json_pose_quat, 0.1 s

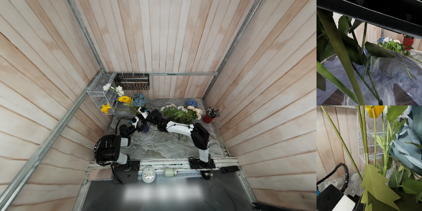R 322 213 272, 45 89 -9, 89 -45 4, 10. L 318 182 168, 66 -75 -1, -75 -66 2, 70. Camera -110 63 897, 64 -2 -77, -3 -100 1
{"right": {"position": [0.322, 0.213, 0.272], "rotation": [0.342, -0.622, -0.398, -0.581], "gripper": 0.010}, "left": {"position": [0.318, 0.182, 0.168], "rotation": [0.297, 0.648, -0.289, 0.638], "gripper": 0.070}}

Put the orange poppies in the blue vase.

{"right": {"position": [0.326, 0.218, 0.253], "rotation": [0.352, -0.627, -0.394, -0.573], "gripper": 0.000}, "left": {"rotation": [0.297, 0.648, -0.290, 0.638], "gripper": 0.029}}
